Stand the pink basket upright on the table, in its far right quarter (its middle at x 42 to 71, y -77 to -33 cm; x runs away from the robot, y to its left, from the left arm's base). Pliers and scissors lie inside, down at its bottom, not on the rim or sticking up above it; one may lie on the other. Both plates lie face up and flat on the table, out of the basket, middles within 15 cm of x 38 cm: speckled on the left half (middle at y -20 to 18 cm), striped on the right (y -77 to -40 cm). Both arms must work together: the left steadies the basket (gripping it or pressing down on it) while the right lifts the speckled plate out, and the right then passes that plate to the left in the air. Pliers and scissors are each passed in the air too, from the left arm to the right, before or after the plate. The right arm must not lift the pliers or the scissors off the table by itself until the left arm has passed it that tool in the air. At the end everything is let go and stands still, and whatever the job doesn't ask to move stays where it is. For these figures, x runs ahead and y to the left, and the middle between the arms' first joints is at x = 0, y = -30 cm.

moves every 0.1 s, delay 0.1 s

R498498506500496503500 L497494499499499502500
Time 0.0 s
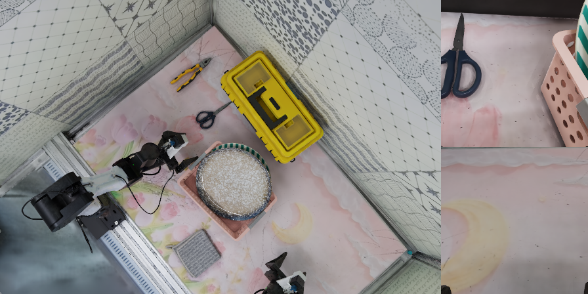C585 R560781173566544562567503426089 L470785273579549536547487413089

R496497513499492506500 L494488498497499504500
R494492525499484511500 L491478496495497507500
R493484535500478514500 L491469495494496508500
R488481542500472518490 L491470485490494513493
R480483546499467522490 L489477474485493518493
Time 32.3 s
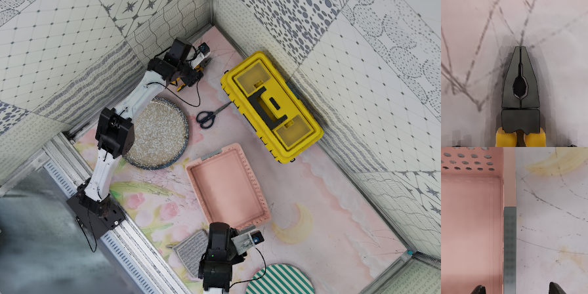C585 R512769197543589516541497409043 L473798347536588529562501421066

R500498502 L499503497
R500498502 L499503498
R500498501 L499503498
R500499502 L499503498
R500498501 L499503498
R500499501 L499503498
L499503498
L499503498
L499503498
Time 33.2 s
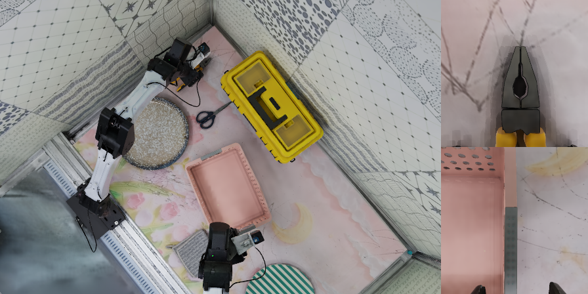C585 R513769197543589516541497409043 L473798347536588529562501421066

L499503498
R502506503 L499503498
R504514506 L499503498
R507524509 L499502498498501500490
R510531511 L499502498498501500490
R511534511 L498502498499500501467
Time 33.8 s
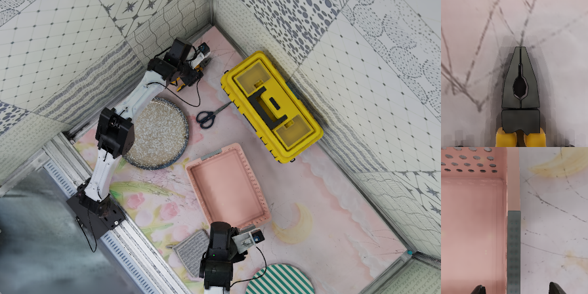C585 R514773198543589518541499409043 L473798347537588529562501421057

R510532511 L499502497499501501472
R507524510 L498494497499500501460
R505517509 L497486498498500501462
R502512506500498500488 L497471498498500501462
R501510504499499500488 L498456498499500501462
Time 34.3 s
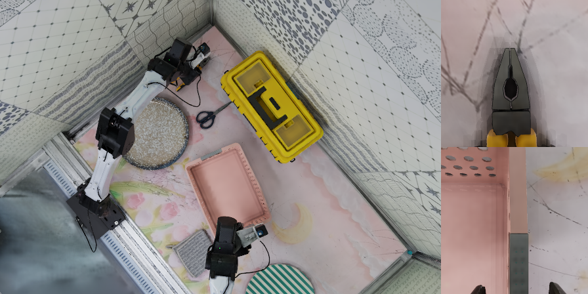C585 R517780201543589518541499409039 L473798347535589527562500421039

R500509502498499500470 L500452500
R500509501498499501476 L503449505504501497490
R500501502499500501479 L505454509506501496490
R500494504500500501489 L506460510507501495490
R505483506502499500489 L507464510507501495490
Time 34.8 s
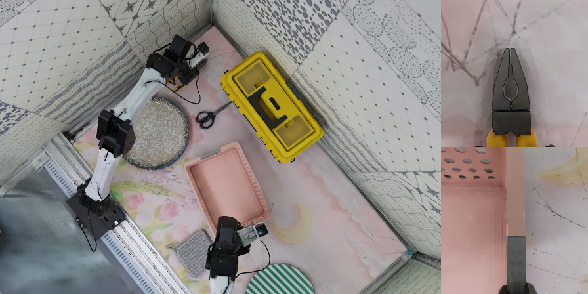C585 R517780201543588519541500409011 L471793344531592522562498421039

R509472508503498500489 L507466511507501495490
R522472507504493500490 L508466512508501494490
R534474506505490500490 L509465513508501494490
R547477505506485499490 L508468512508501494490
R555478505507481498490 L507470510507501495490
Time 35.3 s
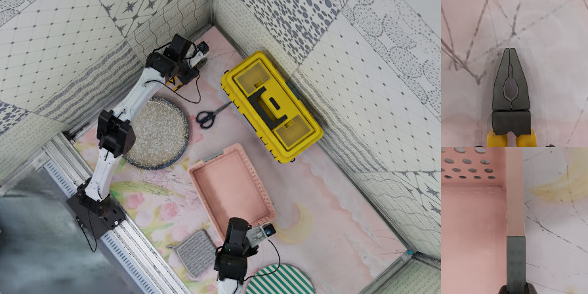C585 R527777199540590519547497412011 L471791345532592524562499421039

R558481506507476498490 L505478506505501496490
R559482508507472498490 L504481503504501497490
R559481511508470498490 L504482503503501497490
R560482513508469498490 L503484503503500497490
R562482517508468498490 L502488502503500498490
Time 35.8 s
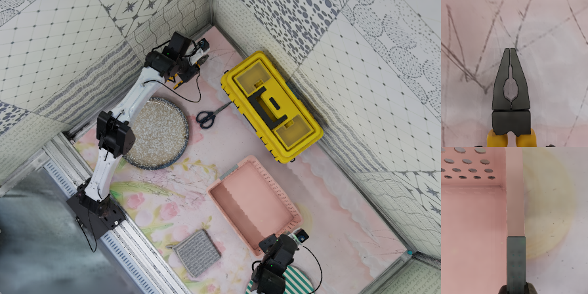C585 R553776193533591526566497425011 L473787346535590526561499421039

R562485518508468498490 L501494501
R560487515507467498490
R556489511506468500490 L498509498
R551490509506469501490 L498512497497500502490
R546492508505470502490 L498512497497500502490
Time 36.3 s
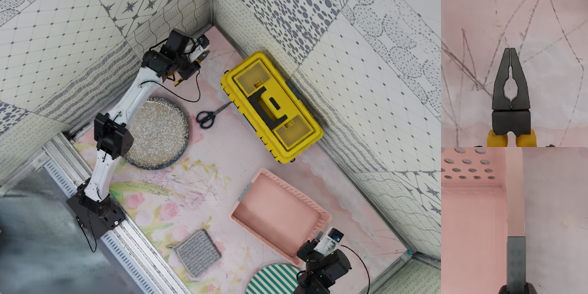C585 R582775193526589537585497448011 L473783348537588530561501421039

R535493506505473503490 L498511497
R527495506504475504490 L498511497
R513500506504480505490 L498510497
R505505506504484506490 L498510497
R495514506504489506490 L496507488495500499490
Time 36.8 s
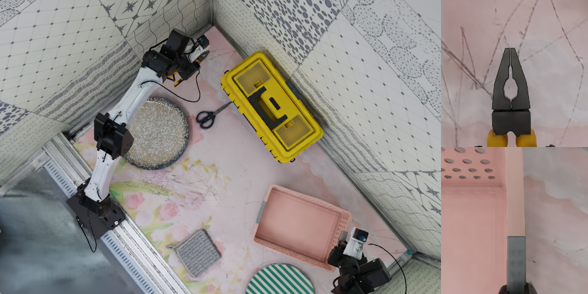C585 R599775191518589542595496469011 L473783347536588529561501421039

R492518507504492506490 L494504480494499497490
R492519507503495505490 L491496461489499493490
R494521506503496504490 L493473453489498487490
R497519504501497503490 L501449446489496480490
R498519503500498502490 L508439441489495475490
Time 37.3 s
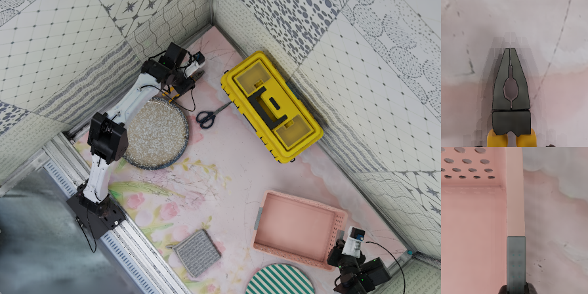C585 R597780192512589544596500473011 L467791329537592510561484423039

R499514501 L517444434484495473490
R499514501 L523454427479495473490
R497504495499499501514 L534462424475496472490
R496494490498499501511 L541464420473496472490
R492479483499499502523 L548462422472496471490
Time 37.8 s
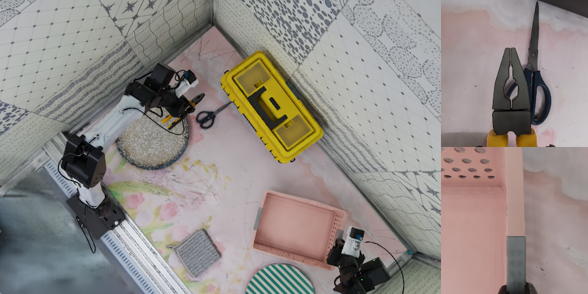C585 R597782191511589544597500474023 L472778300560580492558450435039

R490458479501500502513 L552458427473496470490
R480450485505502506508 L556455432473496470490
R469447494510504509500 L558454436473496470490
R450457510516506516500 L558454440473496470490
R435471519520509524500 L556453443474496470490
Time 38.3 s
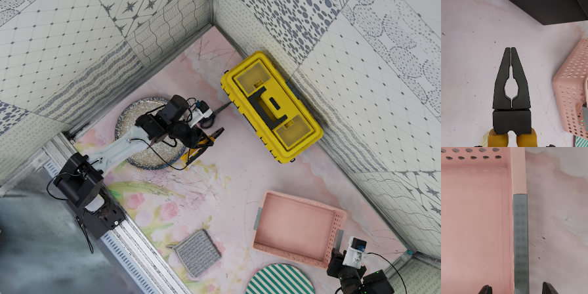C585 R591771185508589546595507470035 L490773270578556473543419459039

R424478529523511531508 L554451447475497471490
R421477539527513533508 L552447450477497470490
R421472543530514534511 L547446456479497470490
R423466543531516534507 L542452459480497472490
R429462543532516533511 L533462467482497477490
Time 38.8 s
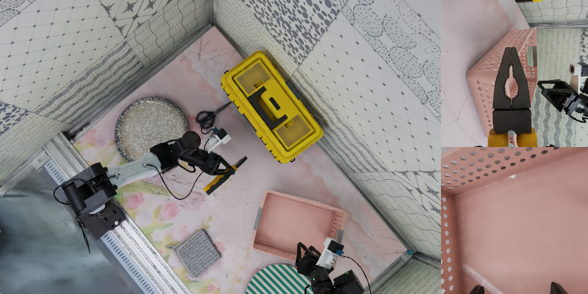C585 R559770192484575564578550461049 L508764246589524462520403486039

R434461542532516532507 L527466474485496480490
R440462540531514530510 L518468487490495483490
R445461539529513528507 L512472497494495486490
R451459537529512526509 L506477504496495489490
R454458535528512524506 L503483506498496491490
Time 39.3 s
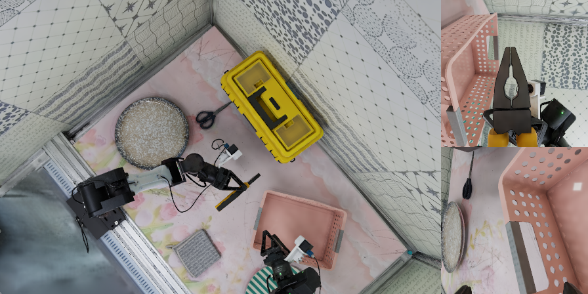C585 R531768202476548584544583465064 L515758237592508461509400500039

R456457533528512524508 L502488505499497493490
R457456532527512523505 L502490505500497494490
R461455530527513521508 L501492504500497495490
R465455527526514520505 L501492504500498495490
R474459523524513517510 L501493503501499496490
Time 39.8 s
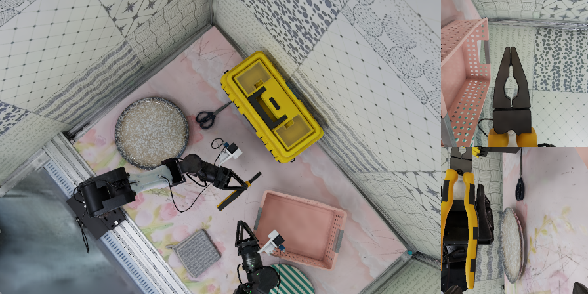C585 R509763212477522595515597481077 L516757238593504463505400501039

R481466519521512516508 L501494502501499497490
R494472512516510511505 L500496501
R501477507512508506500 L500497501
R505480504509505503500
R503486503506503501500
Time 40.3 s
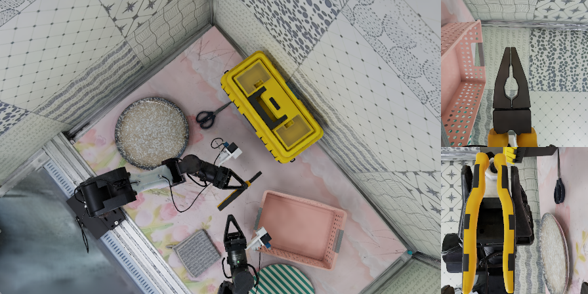C585 R504757216485507599501600493085 L516755238593502463502400501039

R501490502505501501500
R500491502504500500500
R499493502504500500500
R499496502
R499498501
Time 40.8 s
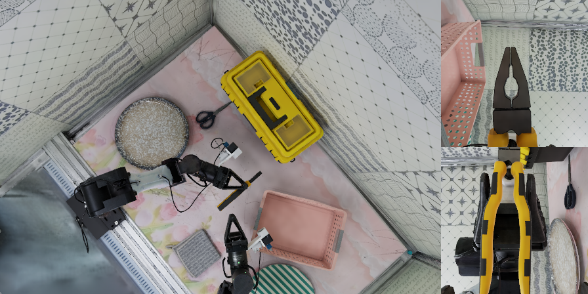C585 R505755216486503599500600497085 L516755238593502463502400501039

hold
hold
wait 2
R499499509
R497497517
R496495529
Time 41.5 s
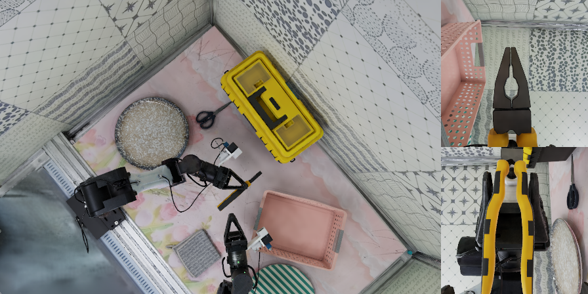C585 R504755218486502599500600498085 L516755238593502463503400501039

R496494535
R498498534
R499503531497501501500
R500506523496501501500
R500507518496501501500
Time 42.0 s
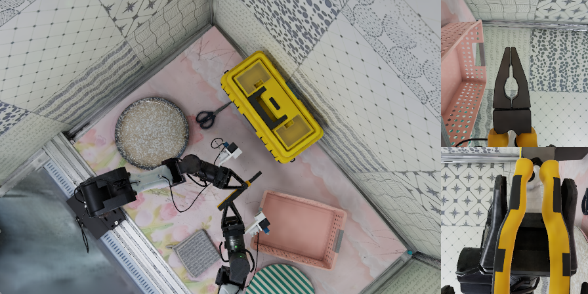C585 R502752231485500599501600501085 L516756238593503463503400501039

R501506510496501501493
R501505506497501500493
R501504504497501500469
R501503503498501500473
R500503503498500500460
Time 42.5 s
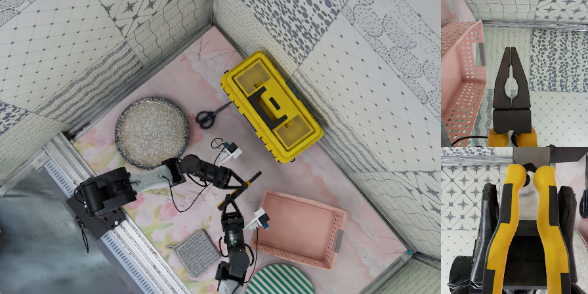C585 R502753232486502599500600498052 L516755238593502463503400501039

R500499503500500500460
R500498503500500499460
R500498502500500499460
R501498502500500499460 L495500501500501500514
R501498501 L489500503500501500506
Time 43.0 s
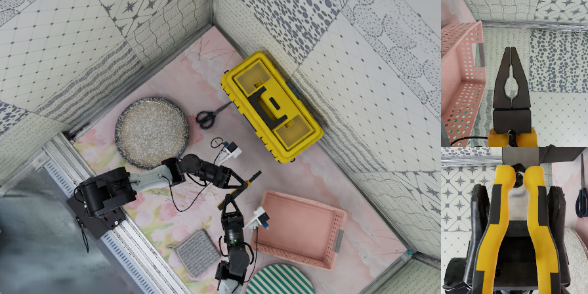C585 R502754233486503599500600497048 L516755239593502463503400501039

R505500498497502499490 L477501509501501500516
R510500495495504497490 L467503514502501501507
R521502489487508496490 L467505519507502504506
R528498483483511494490 L472508519512503507500
R537489478480514491490 L478519518516504514500
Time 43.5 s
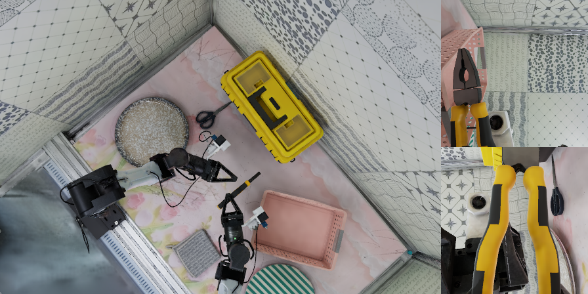C585 R504763231489522597499597477048 L506751246594503467501400495054

R543485476477515488490 L480534518517505520500
R546491475472516487490 L481542522519505525505
R547500471467517487490 L479545526521505528505
R547510465463517488490 L474547529524505531507
R547514461461518489490 L469550531526505533505
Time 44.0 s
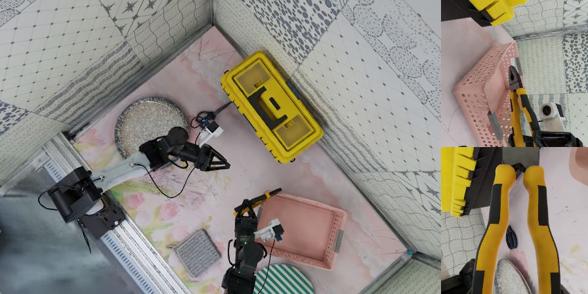C585 R520762224512555583503583444048 L500756259591530471520408467060

R548514459460519489490 L464553533529505535507
R548516459460519489490 L460555534530505537505
R548521457458519490490 L458557535530504539508
R548524453456520490490 L457559537530504540506
R548521451456520490490 L457561539529503540508
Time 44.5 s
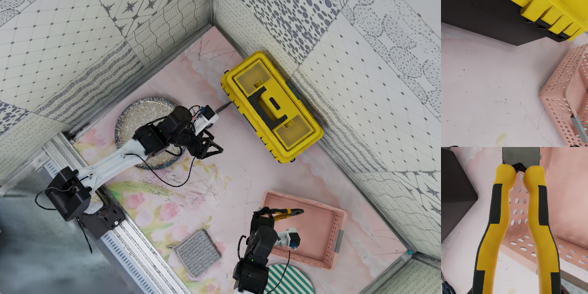C585 R537767215534583545495549413048 L491763276576565493544440433072

R547517450458520489490 L457560540528503539506
R542512451461518490490 L459553537526503536508
R537509451464518491490 L463546535524502533506
R529504456470515492490 L469539529519502528510
R523501460475513492490 L474534524515501524507
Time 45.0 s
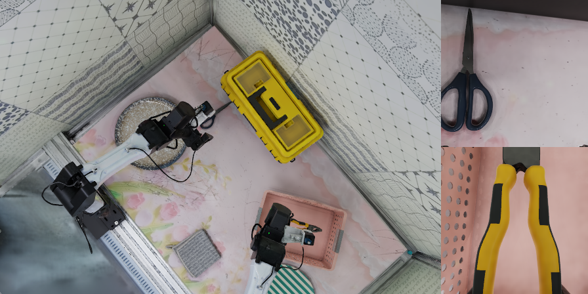C585 R551773206545589501482511402048 L480775290551584521557486419084

R515497466482510494490 L480528514508501518500
R510494472488507495490 L486523507503501514500
R508493477492506495490 L490521502499501510500
R507493480494505495490 L492521499497501509500
R507493482494505495490 L493520498496501508500
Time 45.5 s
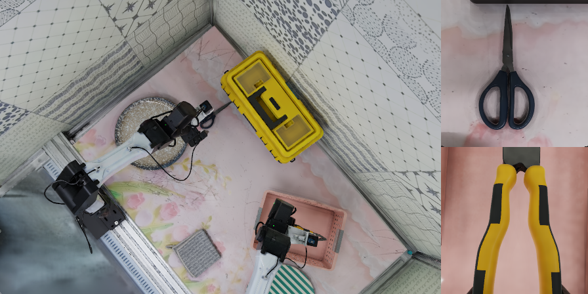C585 R553774202547588490478501402048 L477777294543585529557500418088

R507493482495504496490 L493520497496501507500
R506493485495504496490 L493518496496500506500
R504495488497503497490 L494512496496500505500
R502495493 L495506497497500503500
R500496497 L498503499
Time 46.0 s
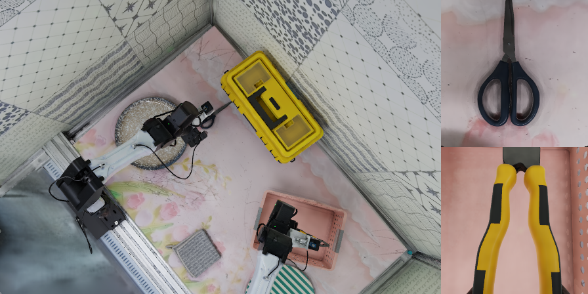C585 R556773198550585484474498403048 L476782293538589526556500417088

R499497499
R499498500
R499497500 L502499500
R499497500
R499496501
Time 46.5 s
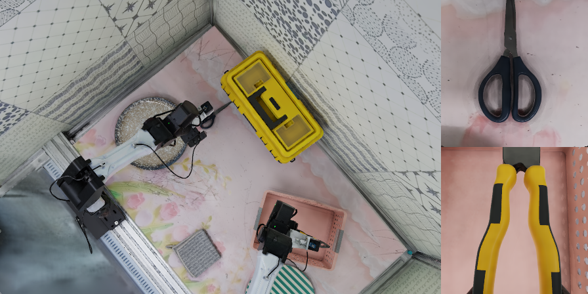C585 R555774198550585484474497404048 L475782293537589526556500417088

R499496501
R499497502
hold
hold
hold
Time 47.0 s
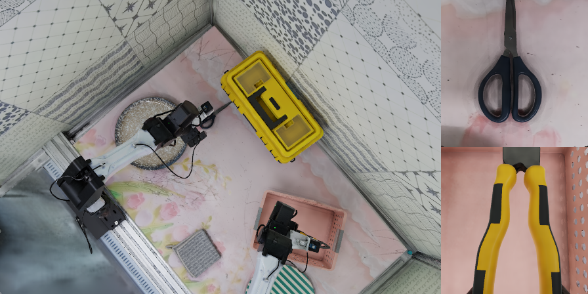C585 R555773198550585484474498404048 L475782293537589526556500417088

hold
R500509501 L504505504
R500516501 L508511508
R500531500 L513520514
R500541502 L516525518
R501546504 L515521517
R502547507 L513515515502500498500
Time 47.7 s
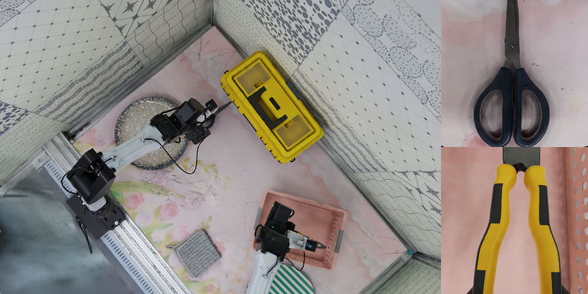C585 R554782196549585482474495404048 L479791297535590524557500418088

R503544508 L509504510502500497500
R503543507 L507499507502500497500
R502539505 L504497505502501498500
R501535503 L503498504
R500528502498499502490 L502499503
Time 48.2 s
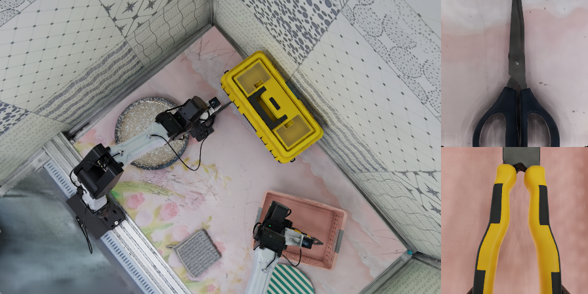C585 R555791197551585486474500404048 L481792299536590526557501418088

R500523501497499502490 L501500502
R499520499497499502490 L500505502
R498518498496499503490 L500509501
R498506498496499503514 L500513499
R498494498496499503500 L499516497
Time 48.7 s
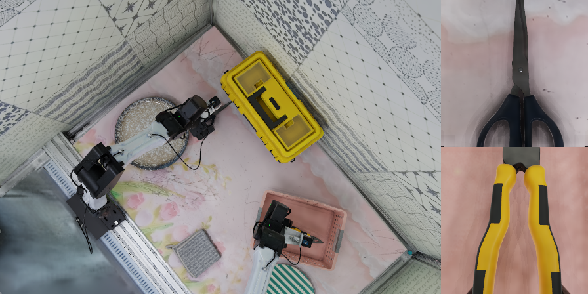C585 R555791198551585487474501404048 L482793301538589527557501418088

R499472499497499502514 L498517496
R498453499497499503500 L496519495
R496452497497499503500 L496518494
R495457495497499504500 L495516494
R493482491495499505500 L496512495
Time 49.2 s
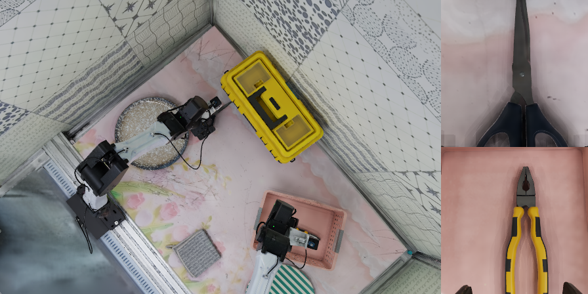C585 R557772200554583489474505404061 L482797301538588527556501417088

R492502491493499506500 L496509495
R492513493493499506500 L496508495
R494514496495499505500 L495508494
R496514499496499504500 L495508494
R496513500497499504500 L495507494
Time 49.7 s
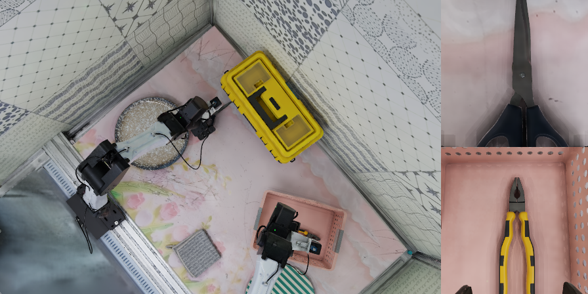C585 R556769198553584486474501404061 L482798301538589527556501417088

R496513501497499504500 L497504496
R497513501498499504500 L497503497
R498512502498499503500 L497503497
R497511502499499503500 L497503497
R498507502 L497503497
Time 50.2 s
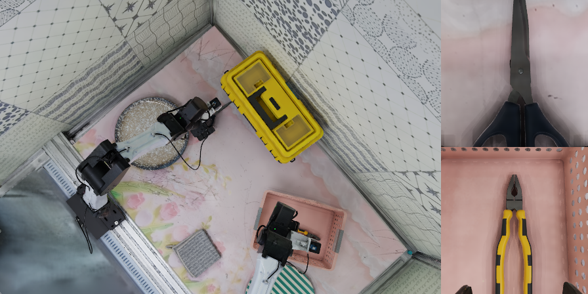C585 R556772198551584484474498403061 L482798301539588527556501417088

R498503501 L497503497
L497503497
L497503497
L497503497
L497503497
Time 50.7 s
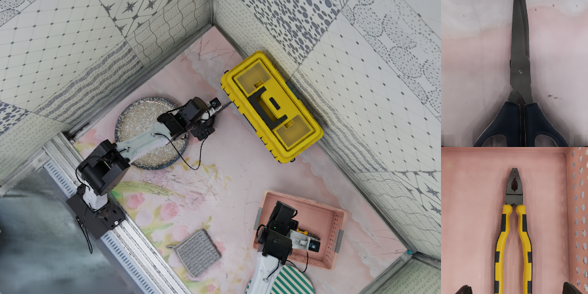C585 R555772198550585485475498403061 L482798301539588527556501417088

R497498503505498501500 L497503497
R493497506509496502500 L497503497
R486492513518492504500 L497502497
R483479521527489504500 L497502497
R480469529537486504500 L497502497499499501471
R479466538543484505500 L497501497499500501471
